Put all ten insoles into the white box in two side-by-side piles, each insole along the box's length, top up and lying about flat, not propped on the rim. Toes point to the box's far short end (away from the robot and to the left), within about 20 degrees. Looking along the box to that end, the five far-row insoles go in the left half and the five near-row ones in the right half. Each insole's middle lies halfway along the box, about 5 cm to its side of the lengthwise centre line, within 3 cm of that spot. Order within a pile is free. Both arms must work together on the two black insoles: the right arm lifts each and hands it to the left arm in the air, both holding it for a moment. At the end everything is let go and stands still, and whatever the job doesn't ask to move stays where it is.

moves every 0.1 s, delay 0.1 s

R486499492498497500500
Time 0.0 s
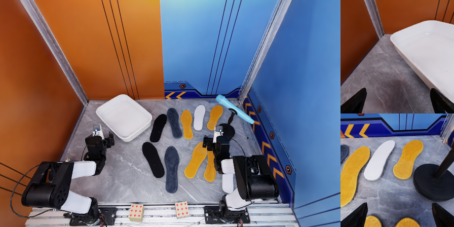C549 R563701378505542591600500494092 L401692376469531590595514528092

R473499484497495500500
R452497472494491500500
R442495465493490501500
R438497460491491500495
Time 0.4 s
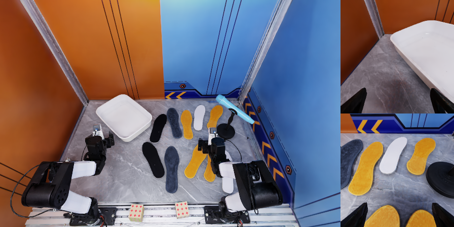C549 R548699372494545589600500507092 L401692376469531590595514528092

R441503457488492499495
R444508455486494498500
R446506457486495497500
R445498461489496497500
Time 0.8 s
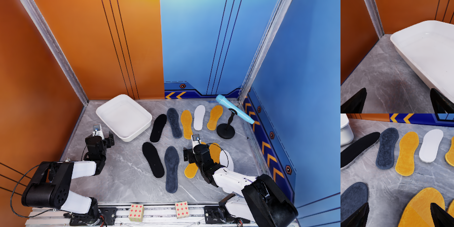C549 R525700356479555581597500525087 L401692376469531590595514528092

R445494463490496498500
R445497463491496497495
R446503463490496496495
R447511464491496495500
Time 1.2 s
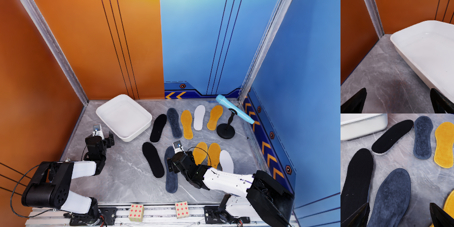C549 R502699342469563571592501539083 L401692376469531590595514528092

R448515466492496496500
R459515474494498497500
R468512482496500498500
R484504493
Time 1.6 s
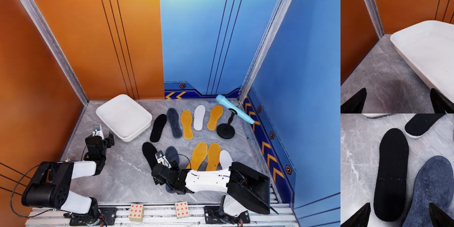C549 R488705332467571562588500547083 L401692376469531590595514528092

R492498500501504500500
R498494503502504501500
R499494504502503501500
R499494503502503500500
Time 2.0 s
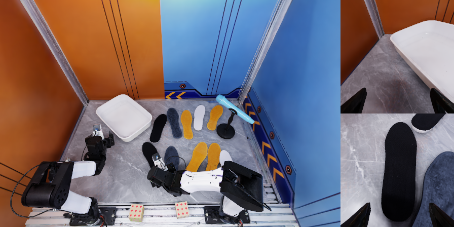C549 R485706330468572561588500547083 L401692376469531590595514528092

R499494503502502500500
R498494503
R499497502
hold
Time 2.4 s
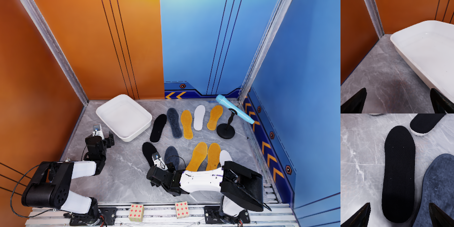C549 R485705331468571563589500545083 L401692376469531590595514528092

hold
hold
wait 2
R495507505500501500500
R490513512
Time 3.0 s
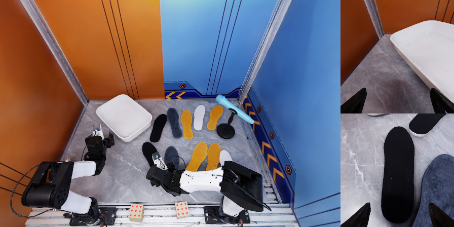C549 R485705331469571563589499545083 L401692376469531590595514528092

R486519517500503501500
R484520521501503503500
R486517519502502504500
R488514516502501505500
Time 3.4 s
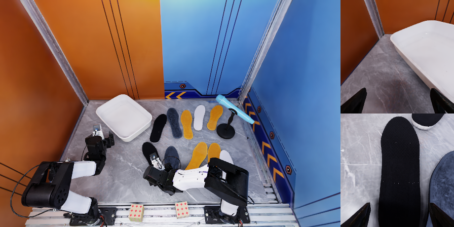C549 R482714335473573563590496542083 L401692376469531590595514528092

R490510511502500505500
R493509508501500504500
R497508505
R501507503
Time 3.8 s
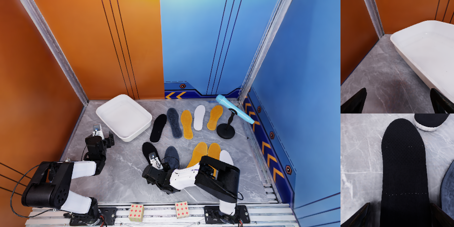C549 R479716337470570565591501541083 L401692376469531590595514528092

R503507501
R504507501
R504507501
R504507501
R504507500
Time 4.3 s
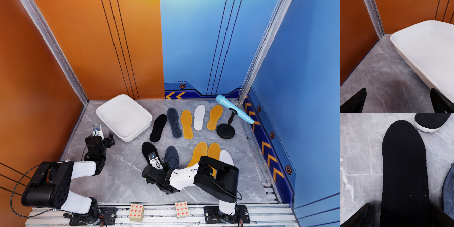C549 R479716338470569565591501541083 L401692376469531590595514528092

R504507499
R504507498
R504507497
R504507497
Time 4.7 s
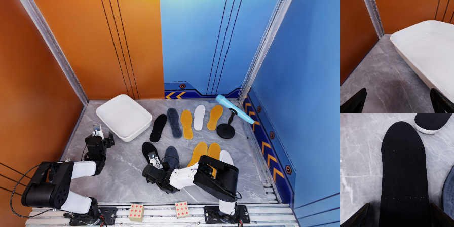C549 R478716338469569565591501541083 L401692376469531590595514528092

R504507497
R504506497
R505506497499499498464
R505506498499500498464
R505506497499500498481
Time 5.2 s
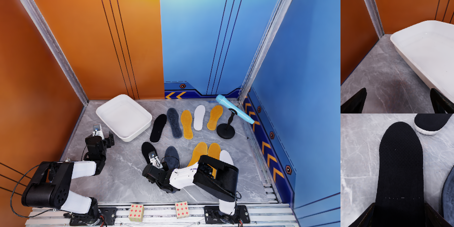C549 R478716339469569566591501542065 L401692376469531590595514528092

R505506496498500498482
R505506496498500498483
R505506496498500498483
R505496497501500499490 L510496501496497497500
R505487497504500500490 L519492501492495494500
R505477498507499501490 L533483503487491488500
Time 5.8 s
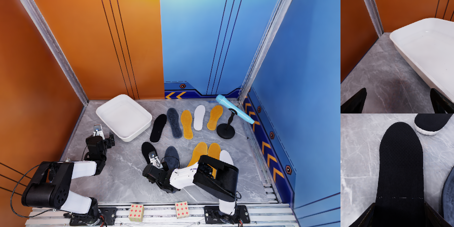C549 R479716339469568566591501542065 L405693376470537588595514527092

R504467499509499502490 L537474504485486484500
R502454504512499503490 L539478500480483482500
R497441509515498505490 L538489492474481481500
R494430514517497507490 L536498486470481481500
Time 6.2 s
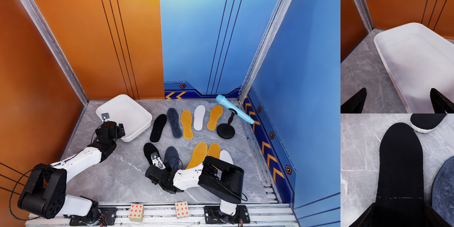C549 R483713337470568567590497544065 L422678383473549582595499532092

R495426518517496507490 L536504483468482481500
R498426522517495505490 L536503480469483480500
R500427525516494504490 L540499480470485479500
R500428528515492503490 L544495480472486477500
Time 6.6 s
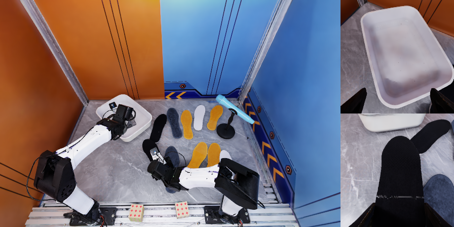C549 R484701341466562570587493549065 L435674385476570567589489544092

R497427529515489503490 L547493480472488476500
R496426531515486503490 L550492479473489475500
R496428531516484502490 L552491478473491475500
R495435528515484502490 L556493467475492479500
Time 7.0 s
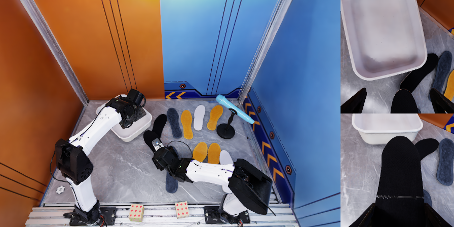C549 R488689351462559571581485557065 L455666386494587549579474556092

R493440524514485503490 L559496456476494482500
R492446519514486503490 L547502449480495490500
R492447518514488504490 L534504452483496495500
R490449513513491506490 L513506466488495500500
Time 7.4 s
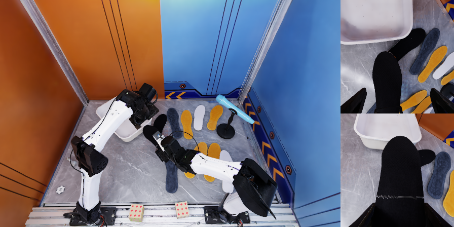C549 R490686356457559568573479565065 L472663378507593536574471561092

R488450510512494508490 L502505482492496501500
R487451507512497509490 L495505491494496502500
R489452507511498510490 L495504495496497502500
R490452508511499510490 L496504496497498501500
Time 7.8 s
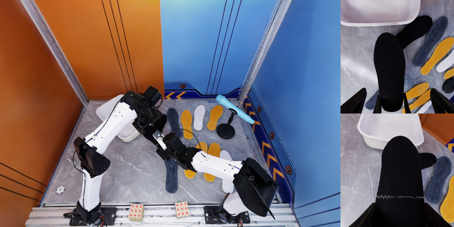C549 R490685357454560566569476569065 L475664372507595531572474564092

R490452508511500510490 L496503497497498501500
R491457508510501509490 L496503497497499501500
R494470506508501507490 L497502498
R497486504504501504490 L498501500
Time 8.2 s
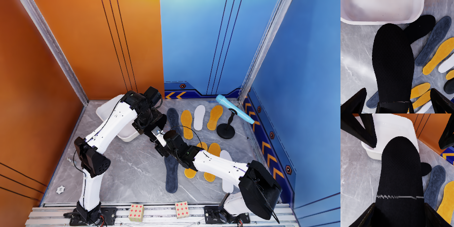C549 R487674359449550570570477567065 L475665371506596528572476565092

R500498502
hold
R501502501
R501502500
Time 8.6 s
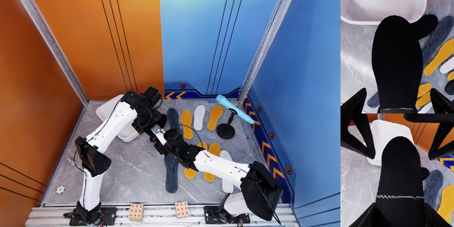C549 R487673359449548571571477567065 L474665371506596528572477566092

R501503500
R501503499
R500503499
R500503499
R500503499
R500503499
R500503499 L504512502502501499500
R500503499 L507523503503503498500
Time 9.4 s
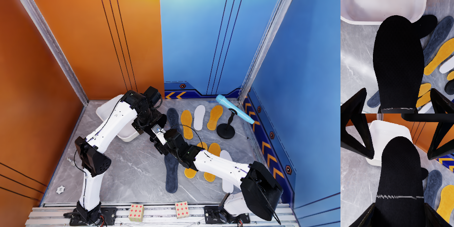C549 R487673360449548571571477566065 L475665372506596528572477566092

R500503499 L508529504503503498500
R500503499 L511520506505503496500
R501503500 L510501506507503495500
R501503500 L508491503507503495500
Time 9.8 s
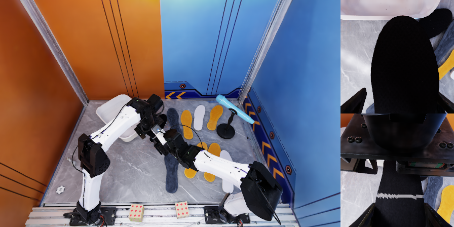C549 R487673359449548571571477567065 L476679373504597525572480566092

R501503500 L505485501506503496500
R501502500 L504485498505503497500
R501502500 L502487496504503498500
R501502500 L502487496504503498500
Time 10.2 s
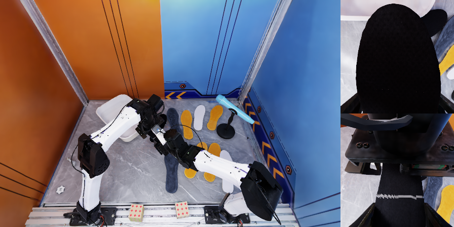C549 R487673359449548571571477567065 L476678374506596527572477565092

L501489497503502498500
L501493498
hold
L501504499
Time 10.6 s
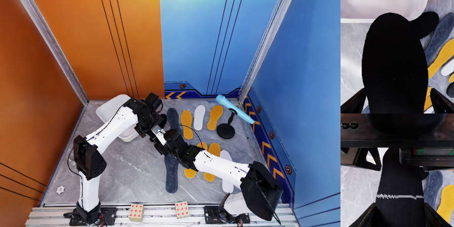C549 R487673359449549571571476567065 L476674373509595531572473564092

L501504499
L501503500
L501503500
L500502500
L500502500
L500502500
L500502500
L500502500
L500502500500500500463
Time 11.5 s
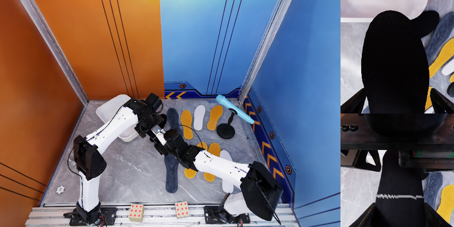C549 R487673359449549571571476567065 L476674373509595530573473563092

L500502500500500500463
L500502500500500500480
L500500500500500500480
L500500501500500500480
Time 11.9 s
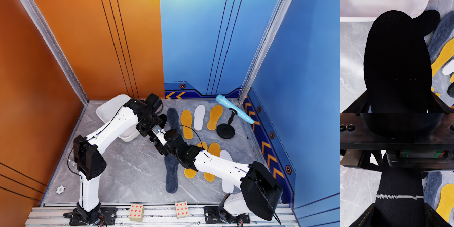C549 R488673359450549572571476566065 L476675373509595530573473563076

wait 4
R499499500500499500527
R499499500500499500527
R499499500500499500520
hold
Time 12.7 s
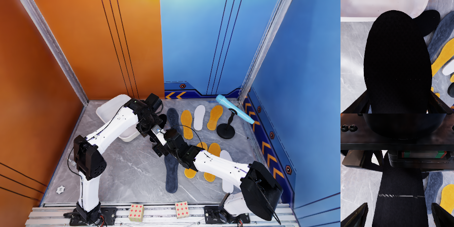C549 R487673359449549571571477567090 L476675373509595530573473563076

hold
hold
R508492490500503500500
R515484479499505500500
R511496488496515500500 L489500513
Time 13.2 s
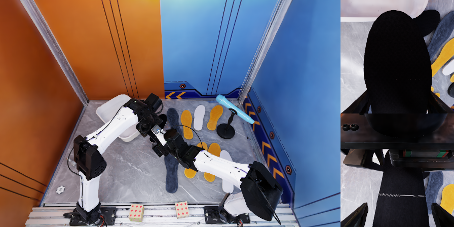C549 R488673358450550571571477567090 L476675373509595530573473563076

R505512502493524501500 L477501526
R499534519489532501500 L462504546504498501490
R498542527488537501500 L449507560507496502490
R498537529489539504500 L447510568510495503490
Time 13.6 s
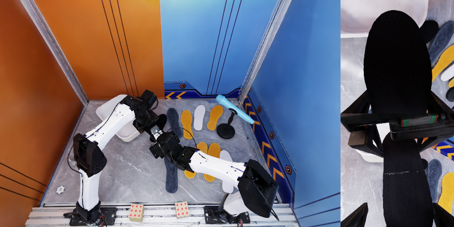C549 R486680359466557575584482552090 L466676383508595531571473565076

R497530529492540506500 L450510572513495503490
R497529529493540508500 L452509575516495503490
R498533528493540507500 L451508576517495503490
R496537530492539507500 L449506577518494504490
